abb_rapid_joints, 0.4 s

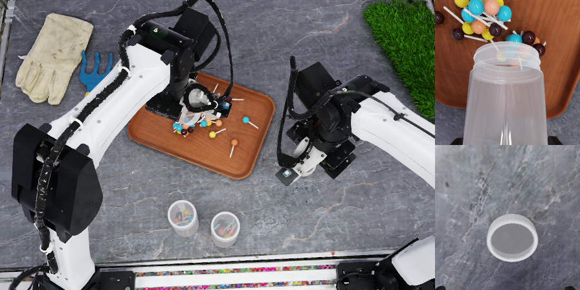R joints 29 95 66 -62 0 -102, 248 -169 79, -1 0 -100, 76 65 -1, 82. L joints -32 114 100 -70 -11 81, 360 121 127, 18 10 -98, -92 38 -14, 55. Camera -17 46 864, 35 -2 -94, -4 -100 1
T_ROB_R: MoveAbsJ [28.8,94.7,66.4,-62.3,0.3,-102.2], vmax, fine, tool0;
T_ROB_R: g_MoveTo 81.8;
T_ROB_L: MoveAbsJ [-31.6,113.5,100.2,-70.3,-10.8,80.7], vmax, fine, tool0;
T_ROB_L: g_MoveTo 54.9;

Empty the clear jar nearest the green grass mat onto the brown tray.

T_ROB_R: g_MoveTo 81.5;
T_ROB_L: MoveAbsJ [-35.3,114.5,102.7,-76.1,-23.0,81.7], vmax, fine, tool0;
T_ROB_L: g_MoveTo 13.5;
